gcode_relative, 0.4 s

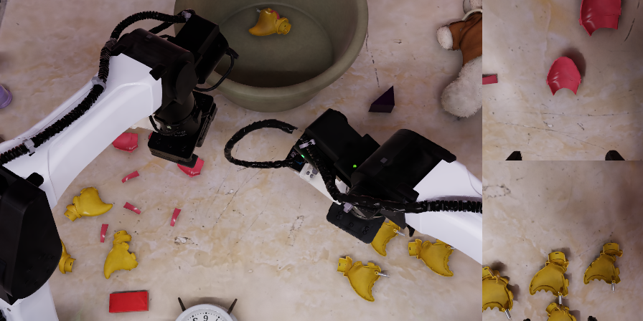R 229 -142 138, 24 -11 -96, 82 -51 26, 37. L 329 114 114, 2 -2 -100, 95 -31 3, 55. Camera -7 -1 850, 39 4 -92, 2 -100 -4

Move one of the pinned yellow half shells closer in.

T1 G91 G1 X0.2 Y-0.8 Z0.4 A-0.1 B0.2 C-0.1 S36.6
T2 G91 G1 X0.0 Y0.7 Z0.7 A-0.2 B0.1 C-0.1 S54.2
